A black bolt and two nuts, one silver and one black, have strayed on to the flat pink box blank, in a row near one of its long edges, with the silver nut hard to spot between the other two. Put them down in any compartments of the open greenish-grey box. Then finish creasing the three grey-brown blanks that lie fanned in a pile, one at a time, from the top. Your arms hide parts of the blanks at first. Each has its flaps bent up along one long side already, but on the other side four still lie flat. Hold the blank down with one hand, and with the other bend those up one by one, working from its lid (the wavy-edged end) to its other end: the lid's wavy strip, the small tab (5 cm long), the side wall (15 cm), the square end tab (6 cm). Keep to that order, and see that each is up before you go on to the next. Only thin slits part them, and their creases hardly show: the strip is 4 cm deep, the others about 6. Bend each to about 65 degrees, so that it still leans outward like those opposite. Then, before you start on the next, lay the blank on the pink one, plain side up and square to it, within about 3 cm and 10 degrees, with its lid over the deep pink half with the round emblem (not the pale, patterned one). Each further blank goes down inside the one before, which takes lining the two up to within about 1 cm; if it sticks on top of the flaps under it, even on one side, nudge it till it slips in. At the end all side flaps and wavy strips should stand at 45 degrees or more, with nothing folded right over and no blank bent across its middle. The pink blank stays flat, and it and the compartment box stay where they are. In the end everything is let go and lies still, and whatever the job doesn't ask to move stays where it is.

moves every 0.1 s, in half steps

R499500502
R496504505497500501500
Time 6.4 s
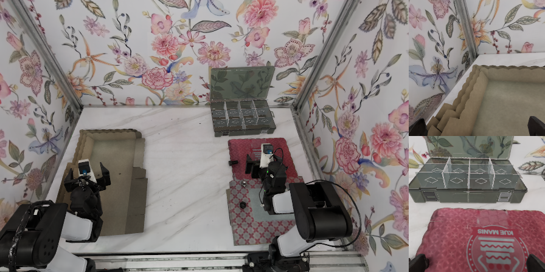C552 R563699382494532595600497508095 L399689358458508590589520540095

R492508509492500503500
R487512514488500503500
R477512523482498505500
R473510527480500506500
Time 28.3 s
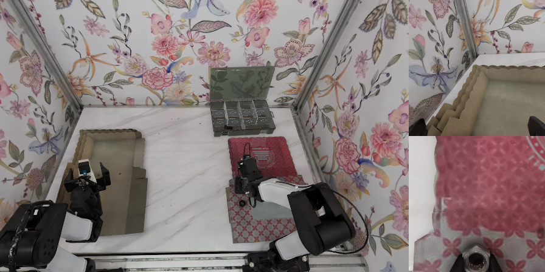C552 R548722361498587549600500505023 L399689358458508590589520540095

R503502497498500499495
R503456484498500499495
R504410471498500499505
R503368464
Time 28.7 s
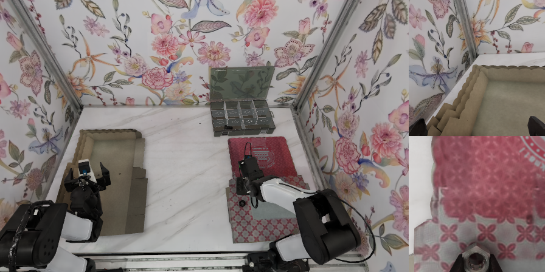C552 R549716358499588547600499504023 L399689358458508590589520540095

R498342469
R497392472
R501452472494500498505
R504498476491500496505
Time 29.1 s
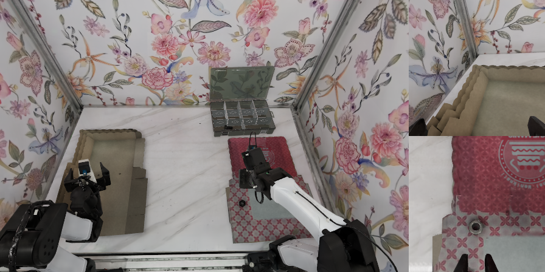C552 R549700355499587549600499504016 L399689358458508590589520540095

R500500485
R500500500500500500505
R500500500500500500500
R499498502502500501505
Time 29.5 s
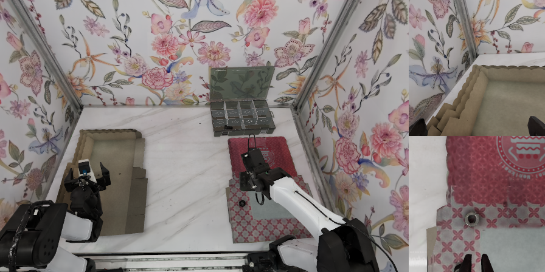C552 R550701354501589546600497504010 L399689358458508590589520540095

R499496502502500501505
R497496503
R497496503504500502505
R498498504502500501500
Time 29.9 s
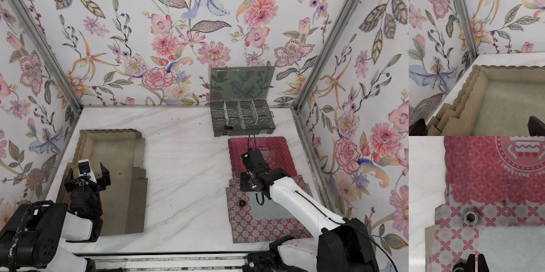C552 R551701353502589545600496504004 L399689358458508590589520540095

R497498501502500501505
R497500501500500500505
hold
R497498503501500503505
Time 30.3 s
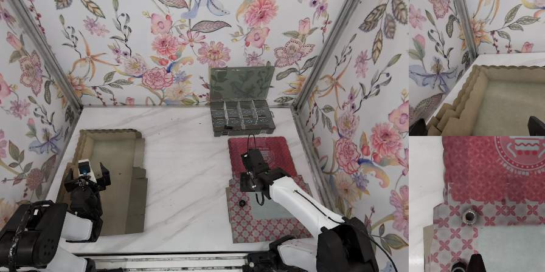C552 R551702353503590544600495503000 L399689358458508590589520540095

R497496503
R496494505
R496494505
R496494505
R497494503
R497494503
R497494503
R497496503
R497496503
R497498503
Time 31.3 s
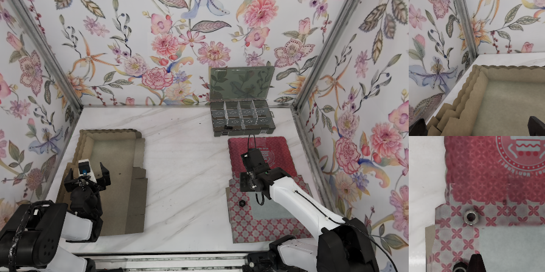C552 R550701353502589545600496504000 L399689358458508590589520540095

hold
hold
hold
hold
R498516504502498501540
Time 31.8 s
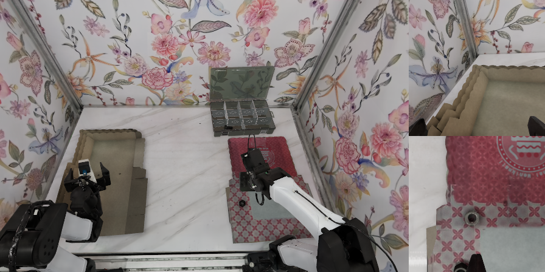C552 R550701353501589545600497504000 L399689358458508590589520540095

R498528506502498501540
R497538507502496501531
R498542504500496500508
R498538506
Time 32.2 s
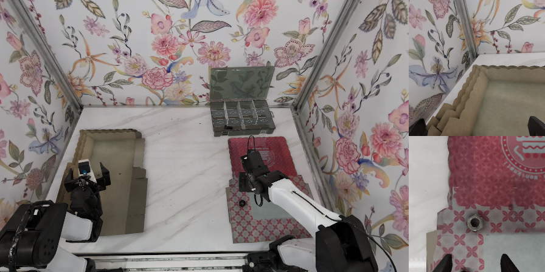C552 R549705355499588547600499504047 L399689358458508590589520540095

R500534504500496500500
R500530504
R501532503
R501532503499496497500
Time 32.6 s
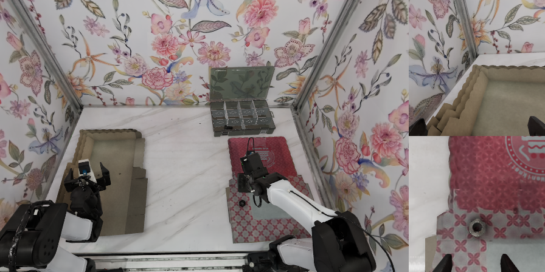C552 R548707356498587549600500505047 L399689358458508590589520540095

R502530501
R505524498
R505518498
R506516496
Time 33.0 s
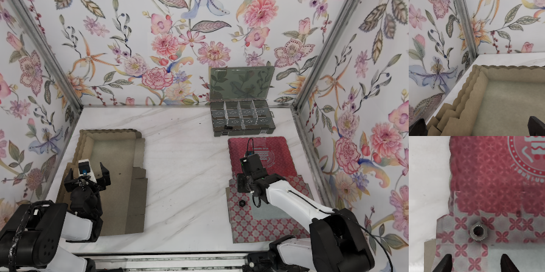C552 R548709357497587550600501505047 L399689358458508590589520540095

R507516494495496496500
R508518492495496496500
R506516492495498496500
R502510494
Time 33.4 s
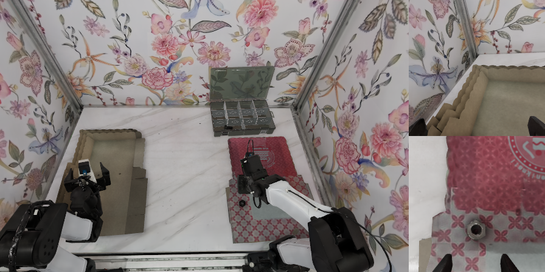C552 R549710356498587548600499506047 L399689358458508590589520540095

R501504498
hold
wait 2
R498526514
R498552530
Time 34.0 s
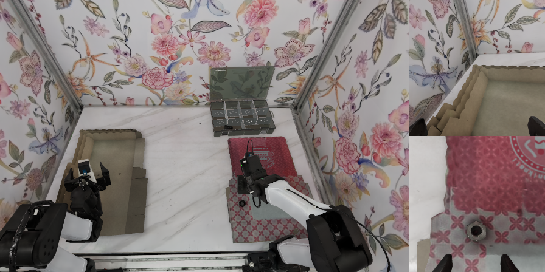C552 R549713356498588547600499506047 L399689358458508590589520540095

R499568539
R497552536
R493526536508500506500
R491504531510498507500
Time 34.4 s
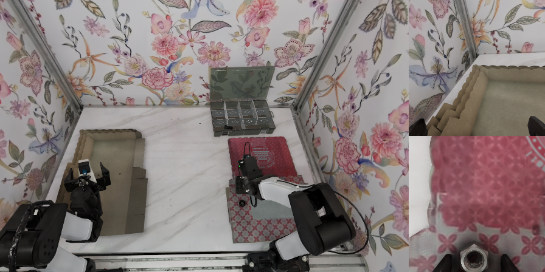C552 R549722361499588547600498506047 L399689358458508590589520540095

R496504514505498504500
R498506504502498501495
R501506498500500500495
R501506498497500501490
